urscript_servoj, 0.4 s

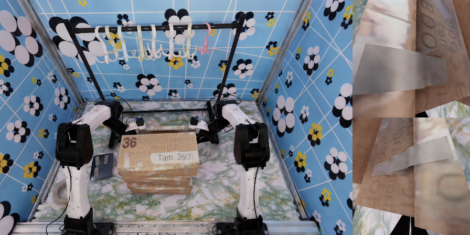R joints 6 125 101 -76 -43 -82, 372 -149 104, -20 66 -72, 96 0 -28, 0. L joints -7 127 102 -74 43 81, 377 146 93, -21 -66 -72, -96 0 28, 0. Camera -118 -51 879, 64 1 -77, 0 -100 -1
servoj([0.1102, 2.1842, 1.7599, -1.3248, -0.7545, -1.4308]) # right
rq_move(255) # right
servoj([-0.1176, 2.2174, 1.7781, -1.2892, 0.7523, 1.4055]) # left
rq_move(255) # left

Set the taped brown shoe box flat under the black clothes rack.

servoj([0.1434, 2.1909, 1.7803, -1.3220, -0.8661, -1.4373]) # right
servoj([-0.1472, 2.2009, 1.7929, -1.2931, 0.8516, 1.3992]) # left
